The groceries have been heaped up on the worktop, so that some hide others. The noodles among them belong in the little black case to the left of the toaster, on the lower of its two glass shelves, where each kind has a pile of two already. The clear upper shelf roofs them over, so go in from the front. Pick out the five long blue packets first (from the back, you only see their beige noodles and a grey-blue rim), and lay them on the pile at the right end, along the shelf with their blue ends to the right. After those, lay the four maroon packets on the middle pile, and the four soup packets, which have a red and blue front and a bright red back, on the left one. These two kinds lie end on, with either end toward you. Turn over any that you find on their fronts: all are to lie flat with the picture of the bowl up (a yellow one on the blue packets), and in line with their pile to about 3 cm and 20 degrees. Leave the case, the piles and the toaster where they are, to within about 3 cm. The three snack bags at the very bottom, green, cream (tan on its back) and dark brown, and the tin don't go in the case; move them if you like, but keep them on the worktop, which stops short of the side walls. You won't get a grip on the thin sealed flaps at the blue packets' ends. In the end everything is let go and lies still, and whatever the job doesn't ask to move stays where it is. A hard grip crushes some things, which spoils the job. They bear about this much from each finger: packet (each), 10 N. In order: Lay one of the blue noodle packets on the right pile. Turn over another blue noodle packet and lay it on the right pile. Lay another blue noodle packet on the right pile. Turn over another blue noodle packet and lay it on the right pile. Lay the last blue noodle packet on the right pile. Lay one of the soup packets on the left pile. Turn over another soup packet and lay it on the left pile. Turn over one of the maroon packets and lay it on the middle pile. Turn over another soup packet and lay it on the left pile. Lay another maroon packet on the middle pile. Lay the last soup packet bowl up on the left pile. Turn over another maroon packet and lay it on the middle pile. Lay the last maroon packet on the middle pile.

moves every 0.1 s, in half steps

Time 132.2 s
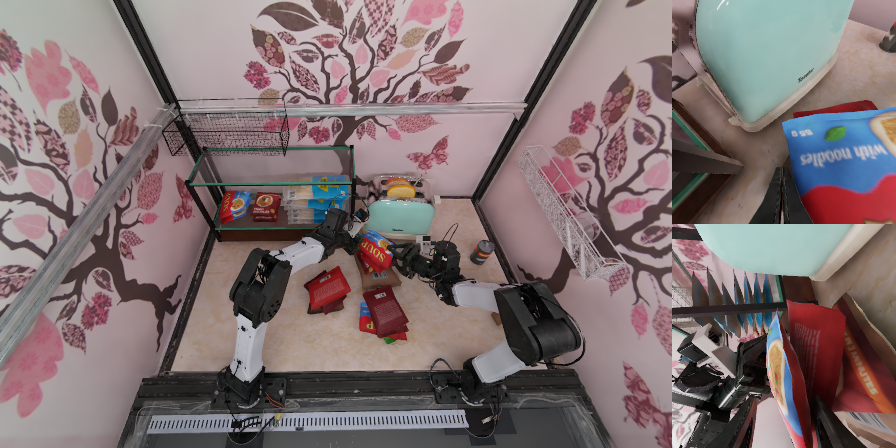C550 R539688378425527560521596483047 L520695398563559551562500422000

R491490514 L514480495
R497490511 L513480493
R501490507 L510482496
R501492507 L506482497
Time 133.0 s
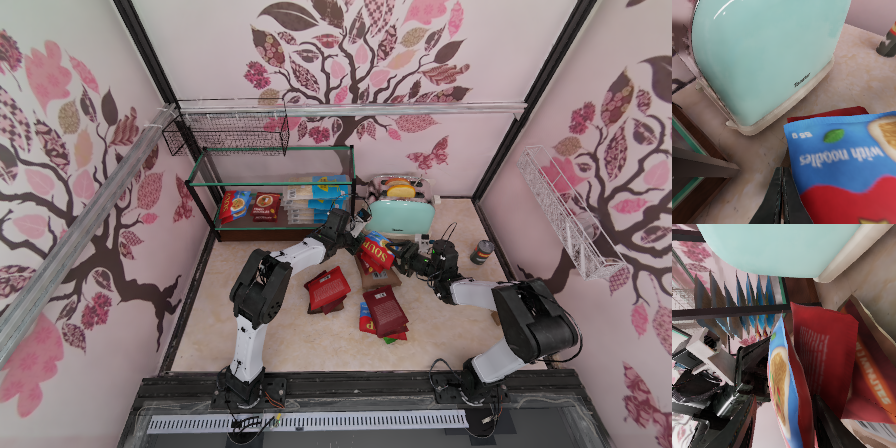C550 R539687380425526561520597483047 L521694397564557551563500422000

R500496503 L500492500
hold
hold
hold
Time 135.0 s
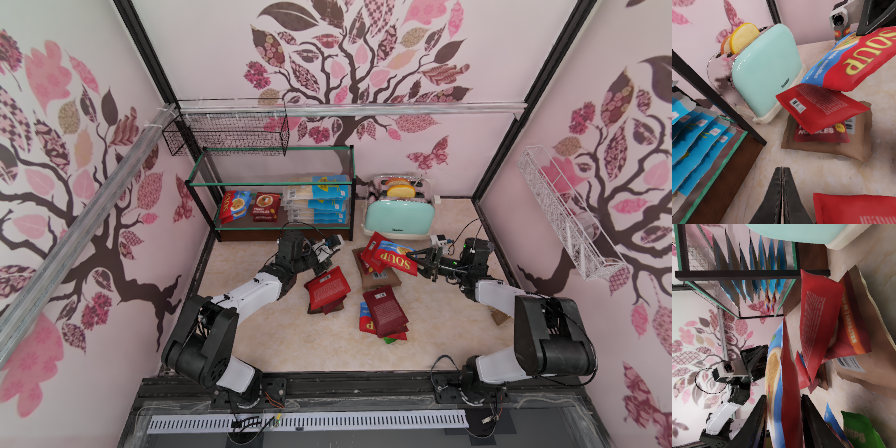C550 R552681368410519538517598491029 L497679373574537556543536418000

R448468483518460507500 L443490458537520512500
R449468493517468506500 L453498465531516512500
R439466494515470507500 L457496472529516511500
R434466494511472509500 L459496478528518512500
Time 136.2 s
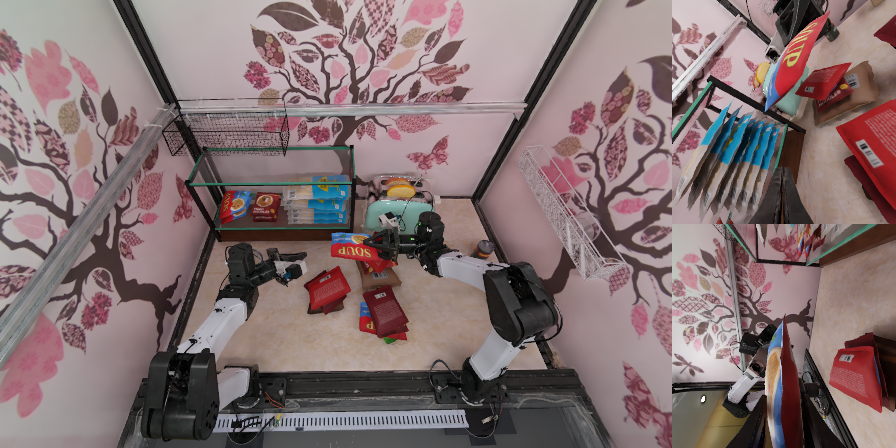C550 R515665370400507500507600505029 L472669362579520558522579442000

R424470495490476504500 L454492483528514512500
R424470495489476503500 L455494485528514512500
R424472495489476503500 L455494488527512510500
R425476497487476501500 L456492489527512510500
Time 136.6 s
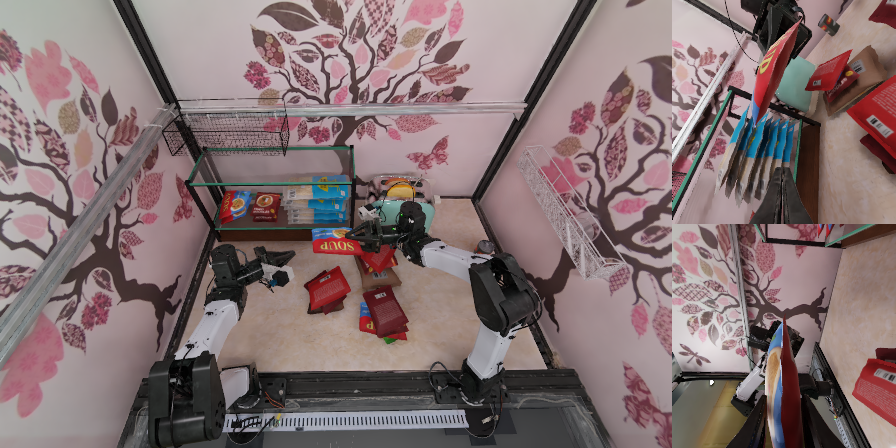C550 R501658370401504488503600505029 L464666361580515558515589456000

R425480497486476500500 L455488491529510511500
R452492496487482498500 L470490492521510508500
R452490496487484498500 L472484497521508508500
R448486497489482500500 L469480499524506508500
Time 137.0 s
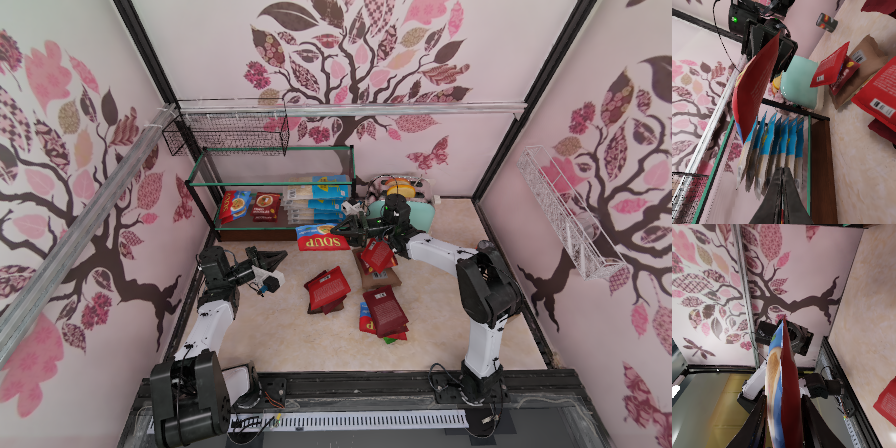C550 R491653370402501480501600504029 L460664360582511557510594468000

R435480501489482500500 L459474503525504509500
R445486497490482498500 L466474505522502509500
R470500495489488497500 L467470506525504509500
R493512498490494496500 L469472508524502508500
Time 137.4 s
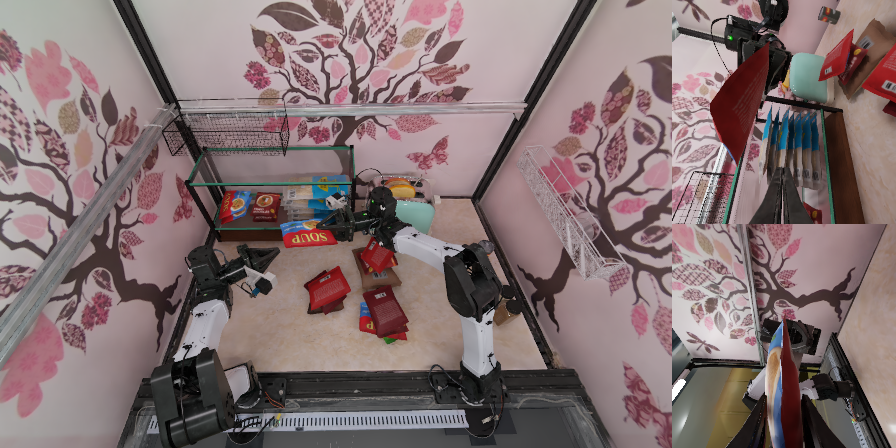C550 R483649370404499472498600504029 L455660360581507558505598481000

R503518500490498496500 L467470509524502508500
R503520503492498494500 L471474511520502506500
R503518503493498496500 L477484511513502505500
R503518503493498496500 L486490514508500503500
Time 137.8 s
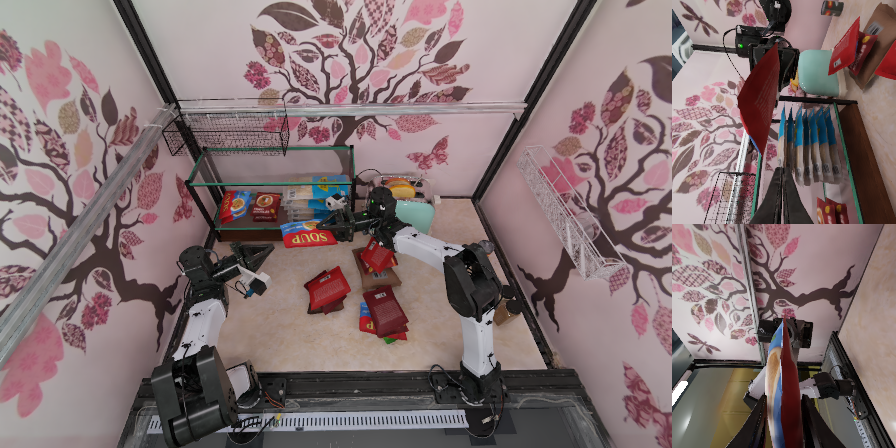C550 R483649370404499472499600502029 L452655360582503557501600493000

R503516503494498497500 L494490517504498502500
R501514501 L497490520504496502500
R503508500 L497490523503496500500
R501504499 L500490523503496500500
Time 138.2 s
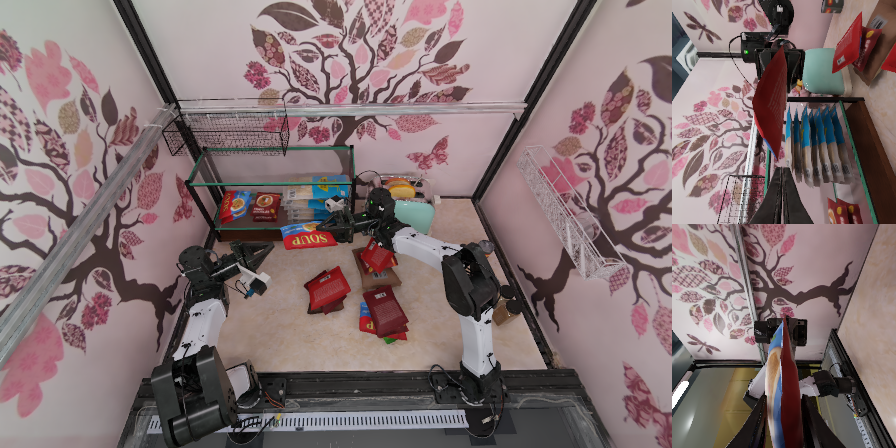C550 R483651370404500471500600500029 L453653360582501557499600500000

L498490524501494499500
L495496524497494497500
L491500522494494497500
L490504521493494496500
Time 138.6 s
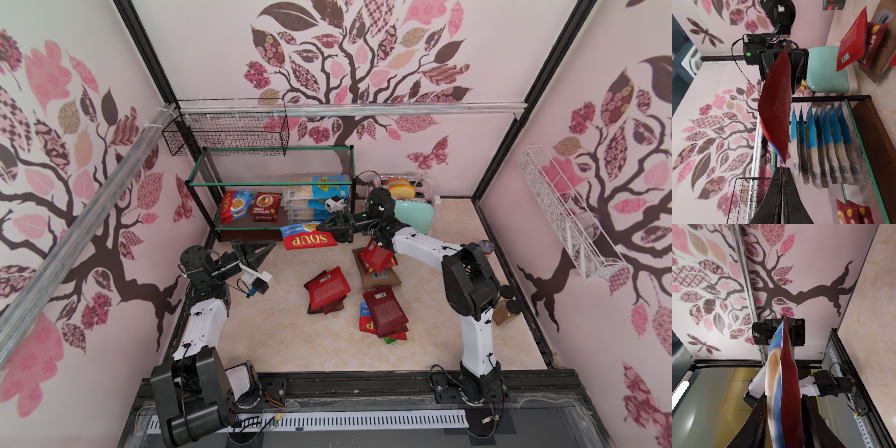C550 R483651370404500471500600500029 L454652360582500557497600504000

L488506520490496496500
L488506520490496496500
L488508520490496496500
L491508517490496496500
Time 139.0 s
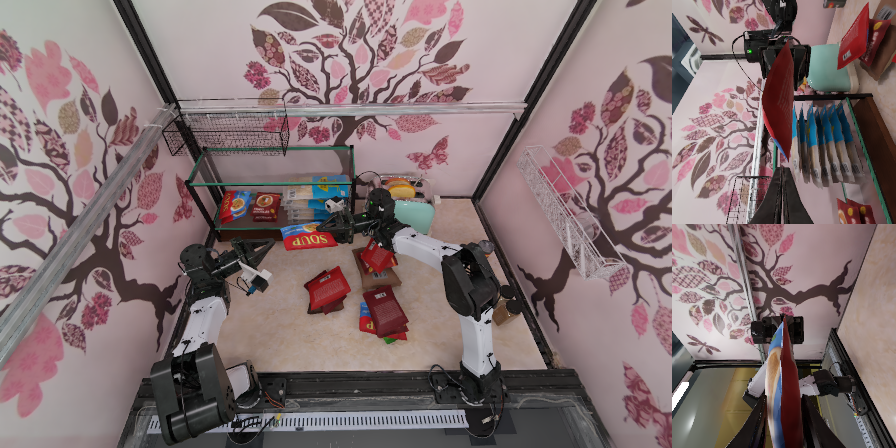C550 R483651370404500471500600499029 L453651361582500557498600503000

L491508511492496497500
L494504506494498497500
L497502503
hold
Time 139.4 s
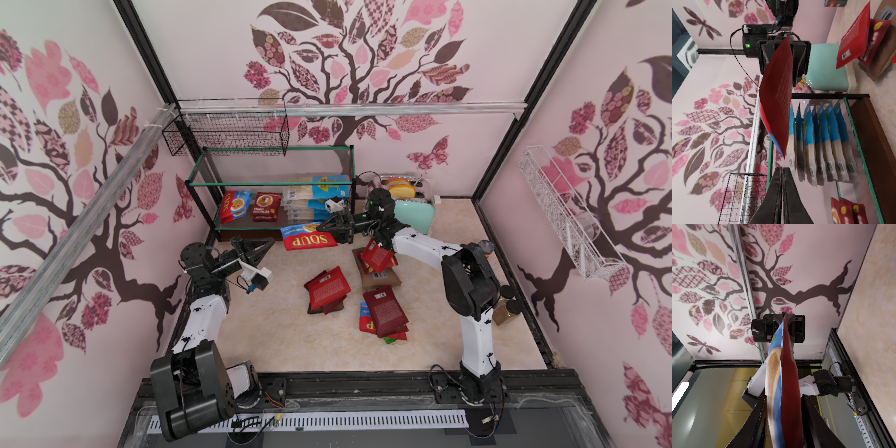C550 R483651370404500471500600499029 L453652363581501558500600499000

hold
hold
hold
L500500500501500501540
L500500500500500500540
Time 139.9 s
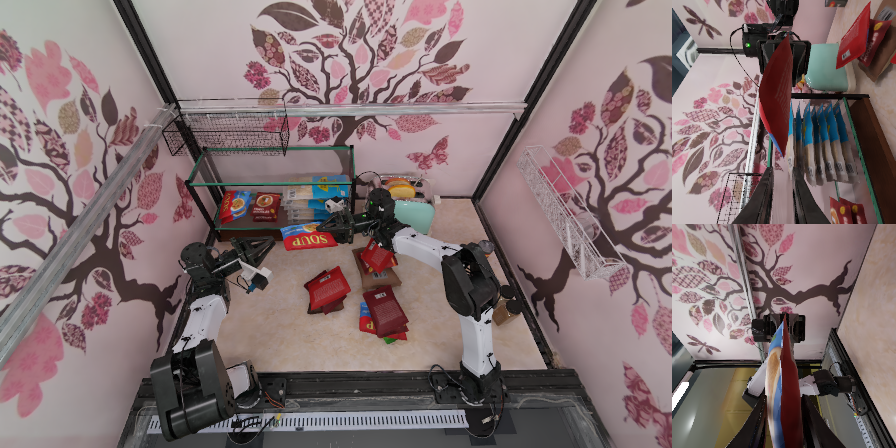C550 R483651370404500471500600499029 L453652363581501558500600499027

L503500497494498500540
L504500496489498500520
L506498494490498501511
L507494493493498504500
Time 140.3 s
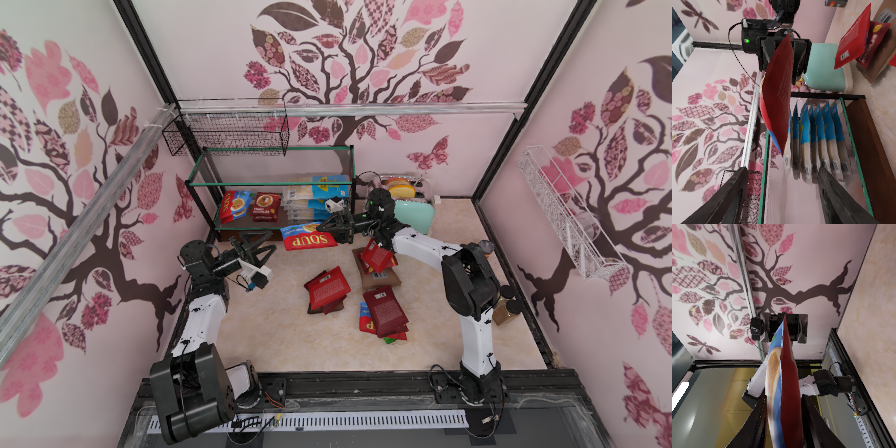C550 R483651370404500471500600499029 L452652363580503560500600494058

L510496493494498506500
L513498493493498507500
L514498492493498507500
L514498492493498507500
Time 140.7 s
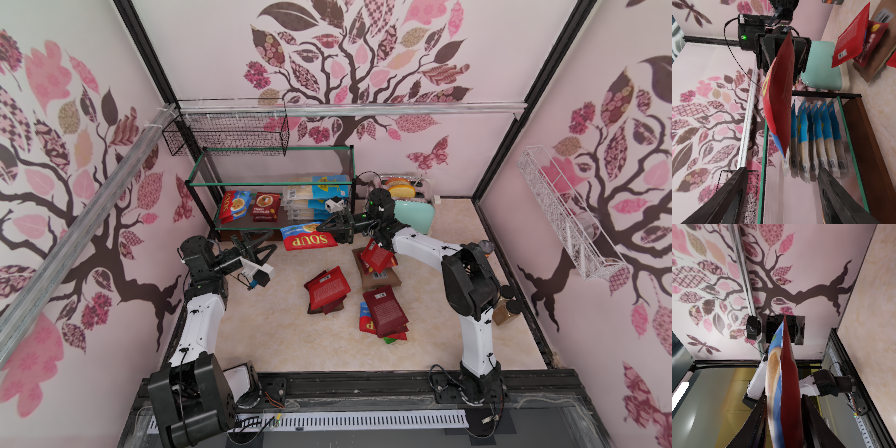C550 R483651370404500471500600499029 L453651363579507561499600491058

L517500492493498507500
L519500493491498508500
L530498502497496508500
L539496509503494511500
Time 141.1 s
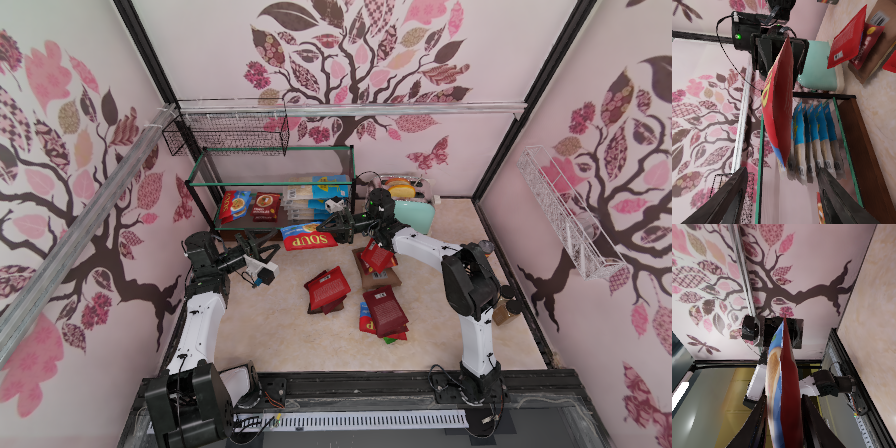C550 R483651370404500471500600499029 L457651363578512562495599487058

L546498511505496509500
L541496511506496506500
L531494509507496502500
L522494506506498500500
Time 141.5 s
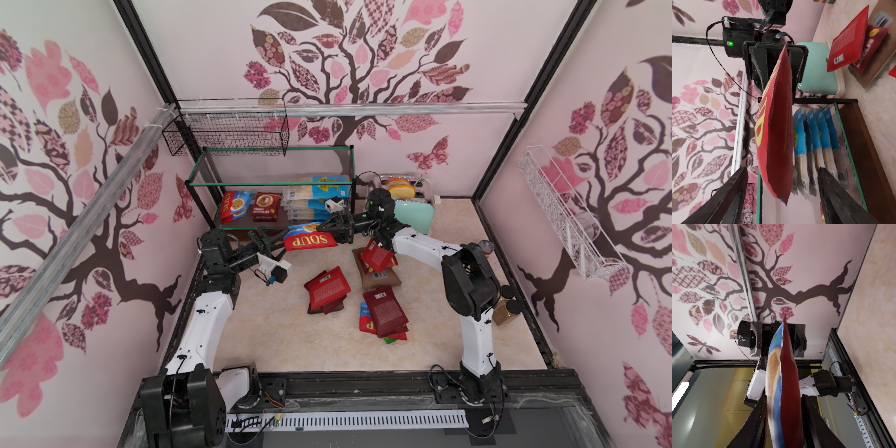C550 R483651370404500471500600499029 L464651365577513562493599488058

L520496503
L520502500
L520504500
L521506499500502500500
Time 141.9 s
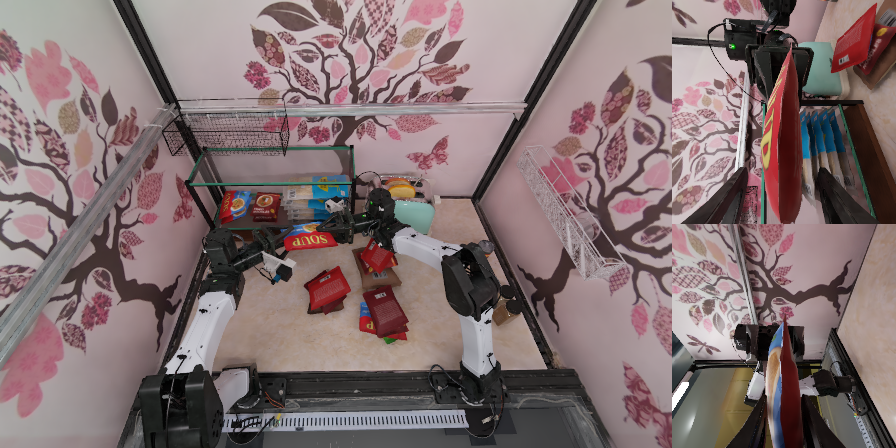C550 R483651370404500471500600499029 L466650366577513562492599489058

L521506499
L518508499
L511506500
L506506500
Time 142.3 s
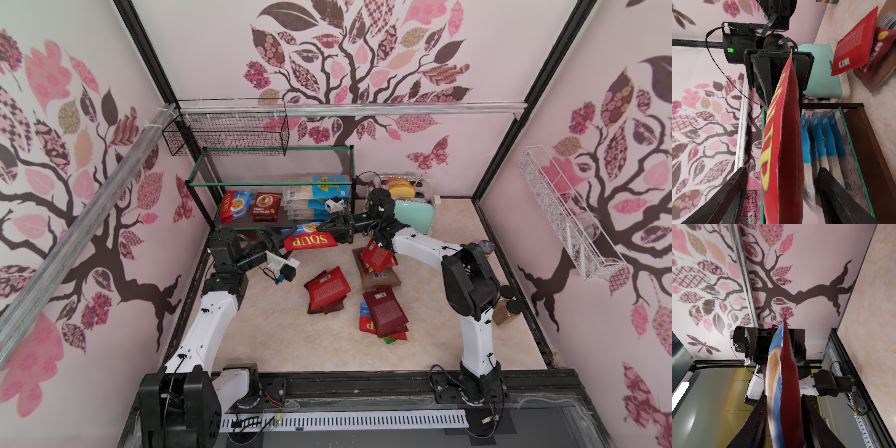C550 R483651370404500471500600499029 L469650366577513562492599489058

L504506499
L504504496
L504504496
L504504496
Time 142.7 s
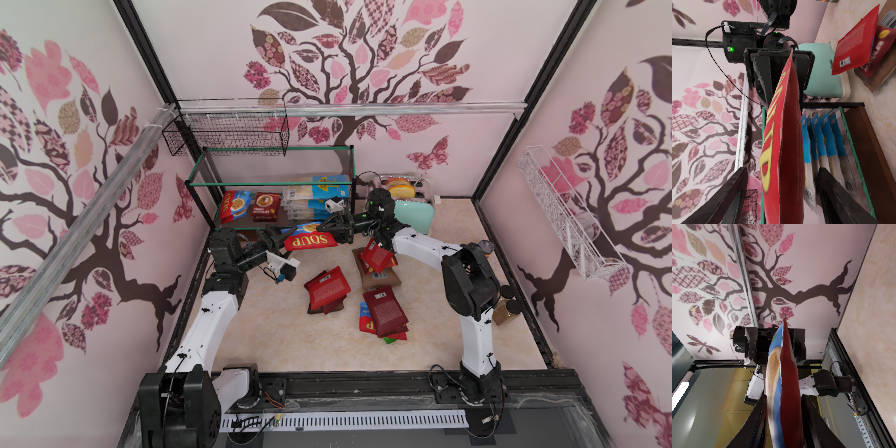C550 R483651370404500471500600499029 L469650366577513562492599489058

L504506496
L503506497
L500504497
hold
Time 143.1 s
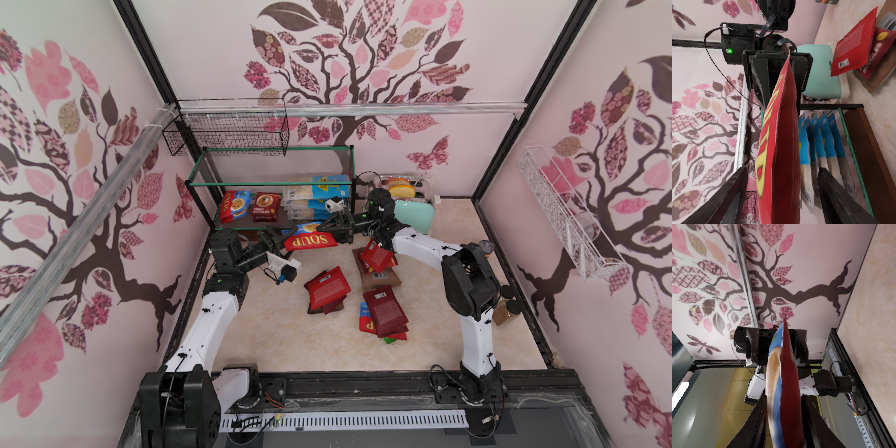C550 R483651370404500471500600499029 L469651366577513562492599489058

hold
L501500499499502499468
L501500499499502499468
L501500499500502500483
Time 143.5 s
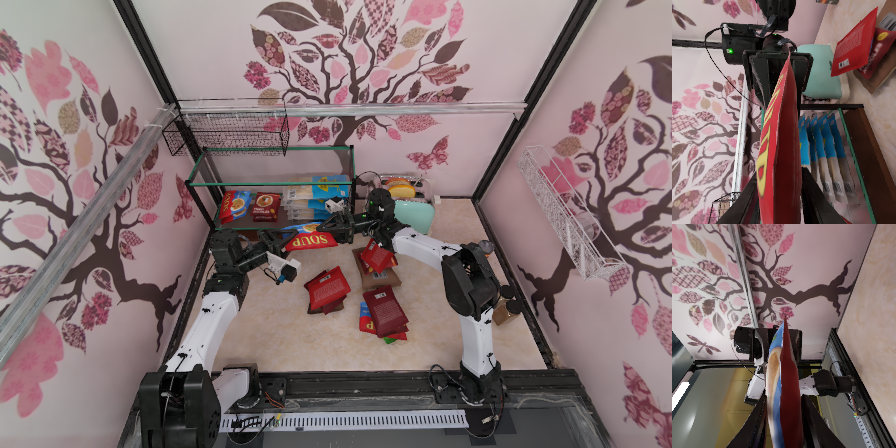C550 R483651370404500471500600499029 L469651366578513562492599489029

L499500499
L499500499
L501500499
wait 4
R500500500500500500514
R500500500500500500510 L500498500500500500500
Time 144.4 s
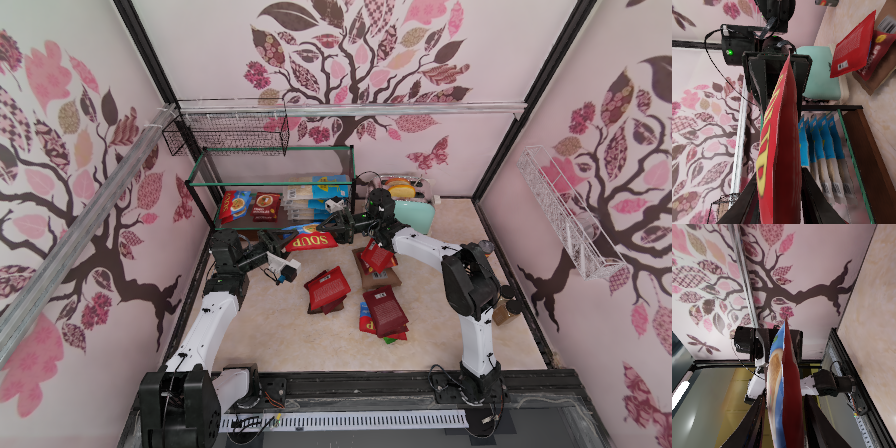C550 R483651370404500471500600499037 L469652365578513561493599488028

R530498505
R559496507501496499500 L497492506504496502500
R585492510 L497492506506496500500
R573490510 L497492506506496500500
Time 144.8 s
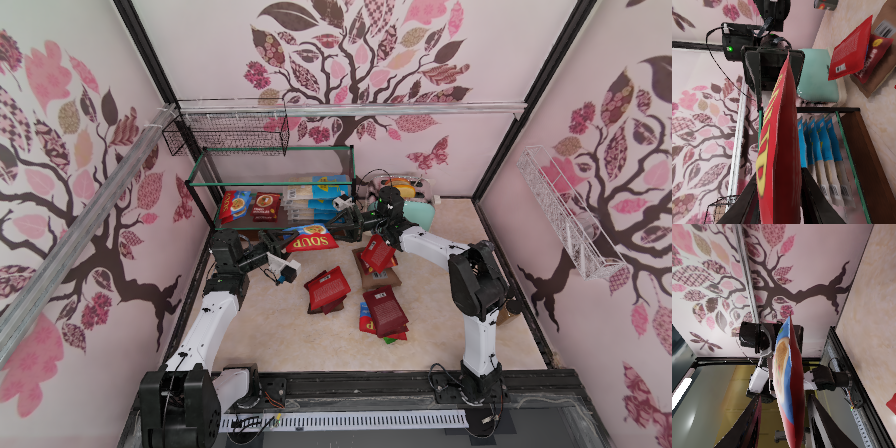C550 R491650372404500471500600501039 L470652365579513560493599487028

R565474504496504493500 L480496502503496500500
R557464498488512484500 L466500499500494500500
R548466495485514481500 L466502496
R551458493491520481500 L460502502500492503500
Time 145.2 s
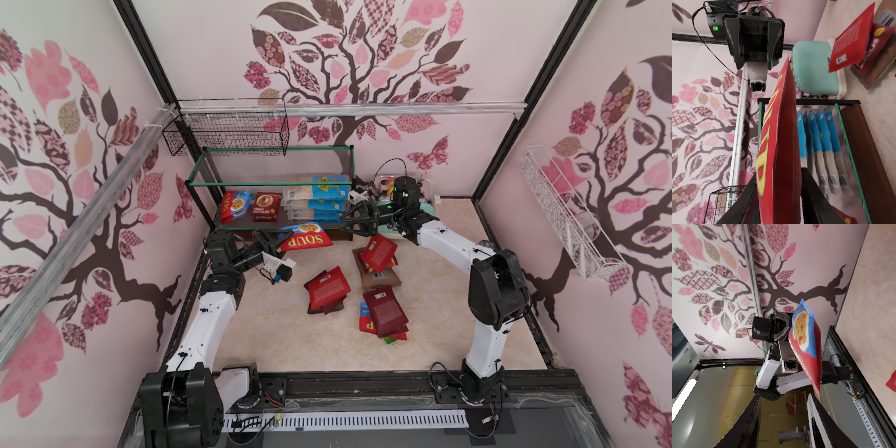C550 R500642371403503476504600500039 L465652366576514563493599487028

R555458494496524482500 L459502509504490504500
R551468493498524483500 L457500513504488504500
R544474497506522489500 L446504524506482506500
R537484501513520496500 L436510534504478507500
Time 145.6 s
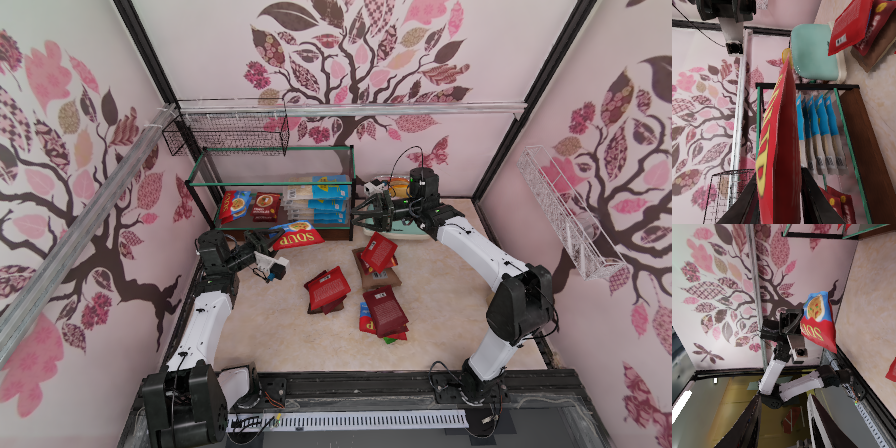C550 R508633369401509487508600504039 L458653369571515569492599487028

R535490505517518500500 L423516544503472509500
R528502509514514500500 L437508535505478509500
R541516505511520500500 L435502540507474510500
R555530500507528502500 L431498544508470511500
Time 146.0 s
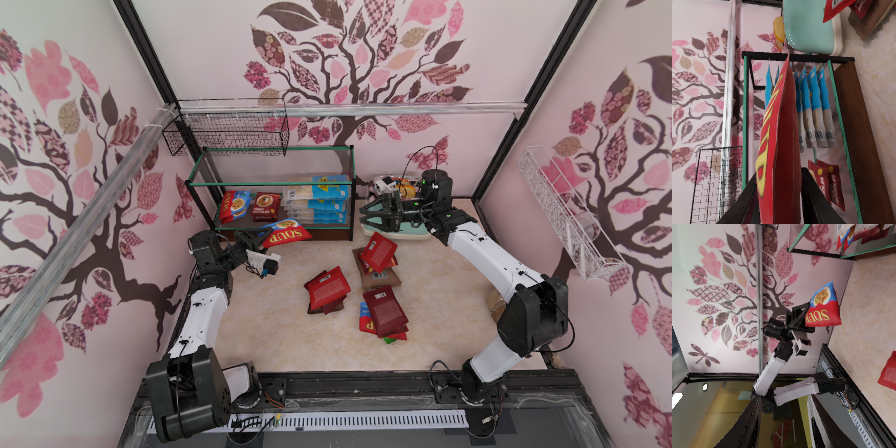C550 R513633368400509496508599509039 L448658374562518577491598484028

R567538494504532502500 L423498549508466511500
R567538497501532501500 L421500551507464510500
R562542499497532503500 L425496549507464510500
R561556497491532503500 L427494548507462510500
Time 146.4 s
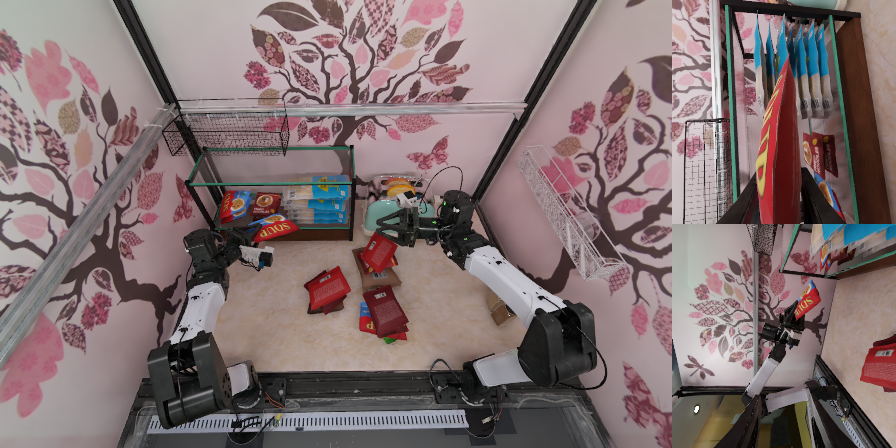C550 R525640364401508512509599508039 L438661380548521585490598481028

R542544504491524503500 L444488537508470509500
R541544502489520503500 L441488540507468507500
R541550499486520503500 L437490544507464507500
R547562494482520501500 L434490547506462506500
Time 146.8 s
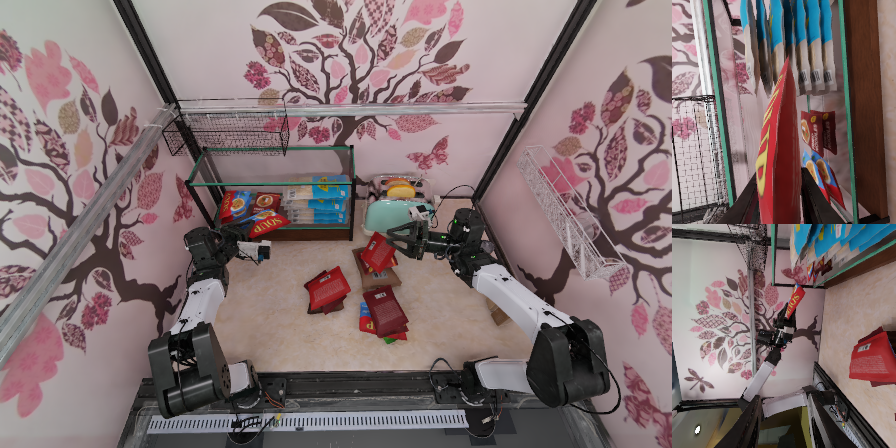C550 R532648362403508522509600502039 L430663385534523591489597479028

R531542498487514501500 L425494552504456504500
R514518506493508501500 L418494559504450504500
R504506510 L435488548506460503500
R503508509 L431488549506456503500
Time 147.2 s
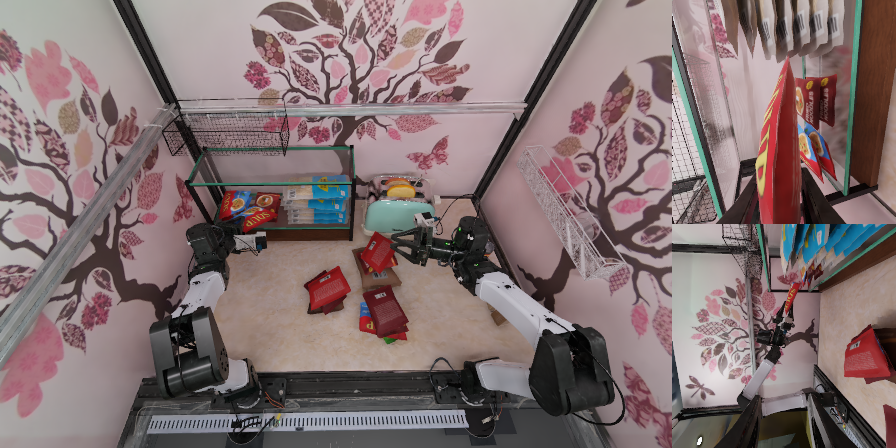C550 R534650362404508525508600500039 L420666392514527595492596474028

R504510507 L431488552506454503500
R504510507494502500500 L426490565504448502500
R503512506494502500500 L424494568503444503500
R503510506 L425494566504444502500
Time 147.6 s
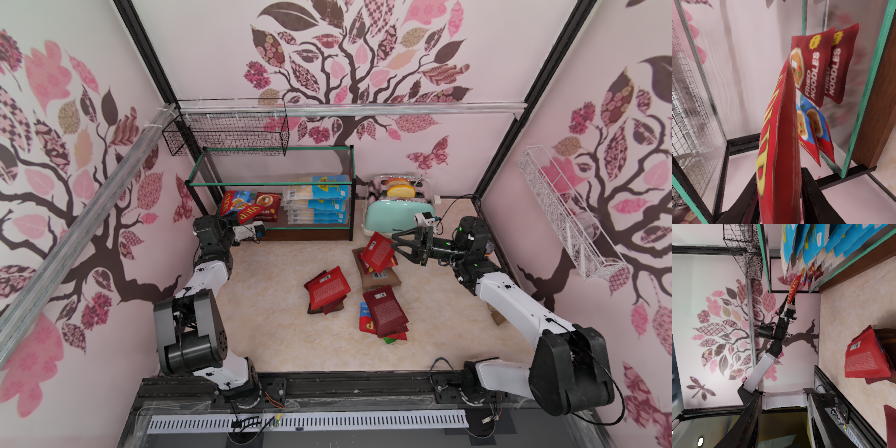C550 R535650362404508526508600499039 L412669400496530595495595470028

R501510504 L426492562504446502500
R501508504 L444484543507458502500
R498508504 L451482539508462500500
R499506501 L457482536508466500500
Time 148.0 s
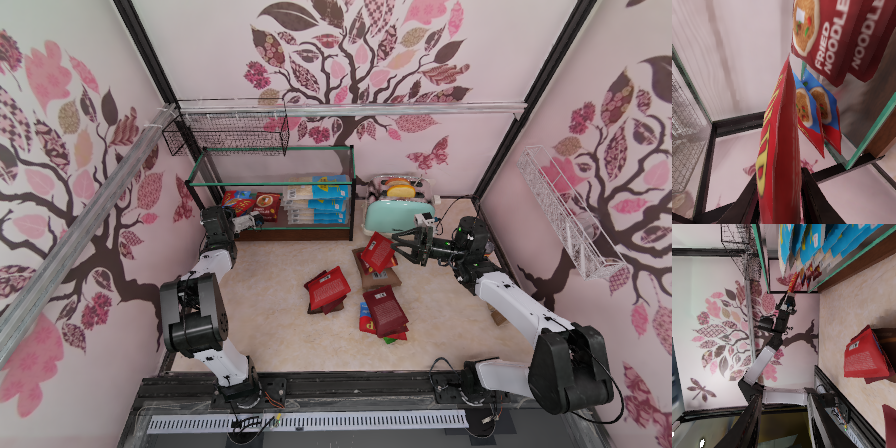C550 R535651362404509526508600498039 L403671408474531591501595468028

R499504501 L461482540507468499500
L465488533506472500500
L473488526504476499500
L480488522504482499500
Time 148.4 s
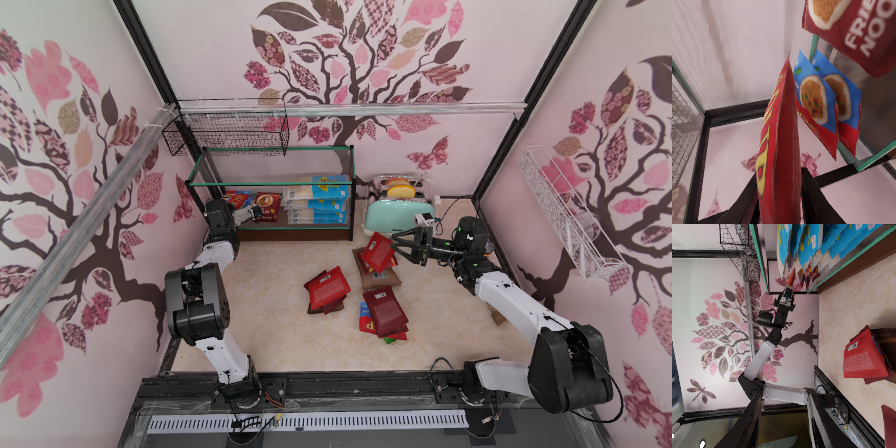C550 R535651363404509527508600497039 L399671413464531588504595468028

L484488521506484497500
L485488519506486497500
L487488521506486497500
L488488522507488499500
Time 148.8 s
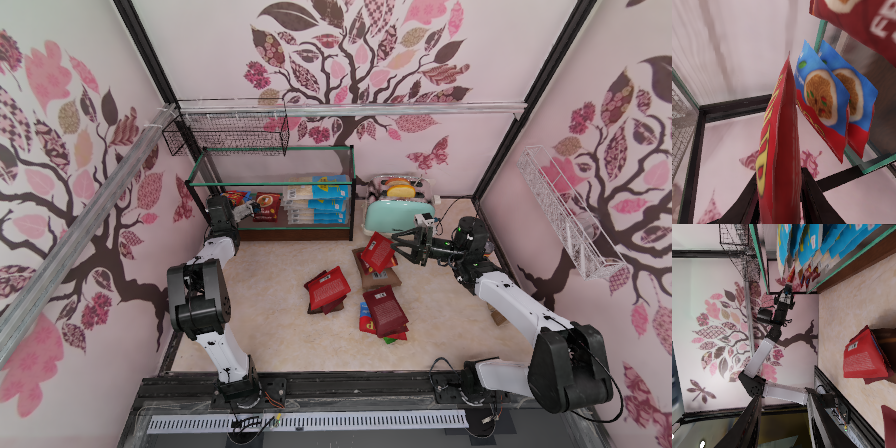C550 R535651363404509527508600497039 L397671415459531586506595468028

L491488517507490499500
L495488513506492500500
L497486508506494500500
L498484510507494499500
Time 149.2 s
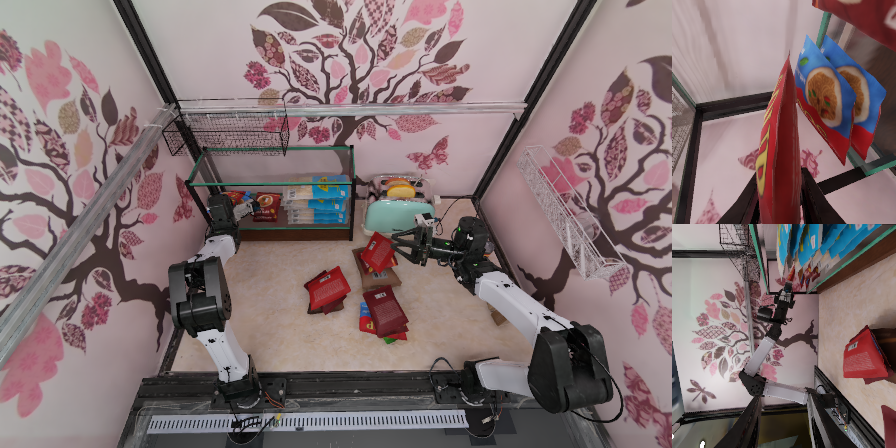C550 R535651363404509527508600497039 L396671416457532585507595468028

L500486508507496499500
L500486508507496499500
L501488507506498500500
L500490506
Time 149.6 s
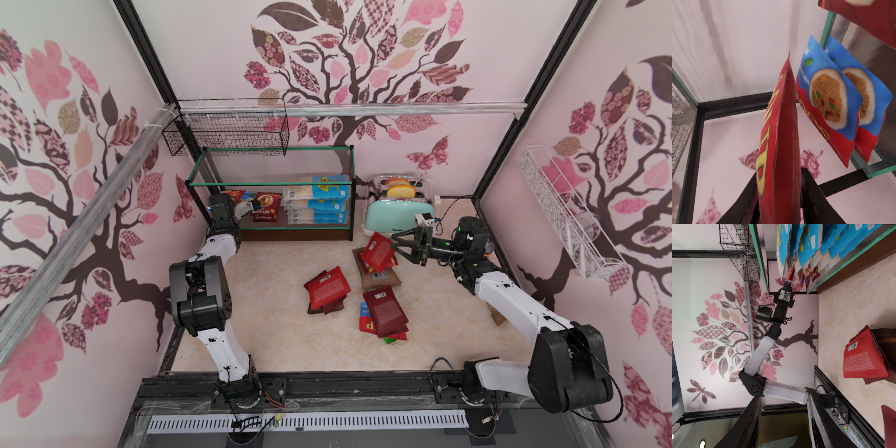C550 R535651363404509527508600497039 L396671417456531584507595469028

L498492504
L497492503
L499492501
L499494501
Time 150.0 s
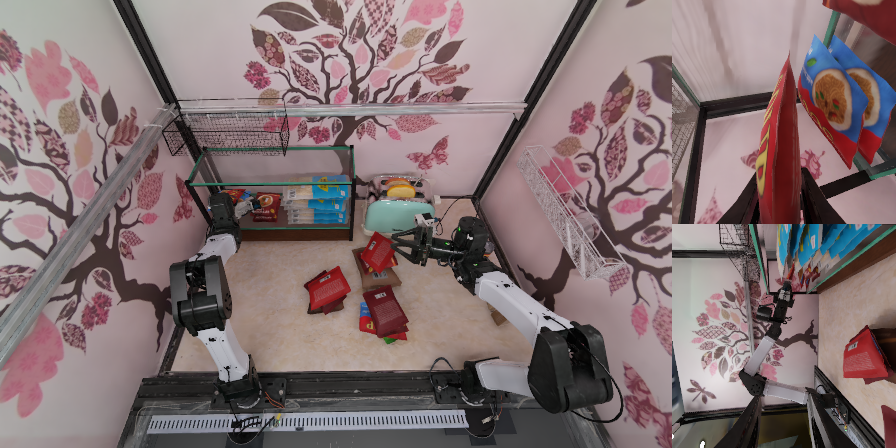C550 R535651363404509527508600497039 L396670417456530585507595470028

L500496500
hold
hold
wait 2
L500512520
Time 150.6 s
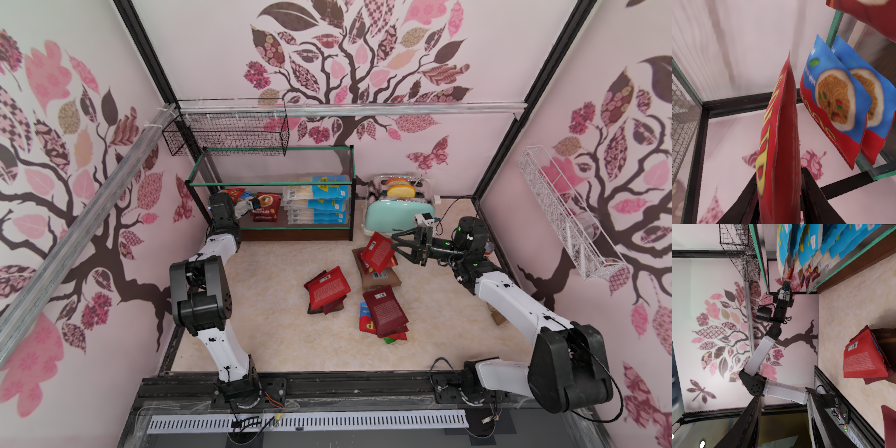C550 R535651363404509527508600497039 L396670418456529585507595471028

L501522535499500499500
L500530544
L503534538494500497500
L504526530
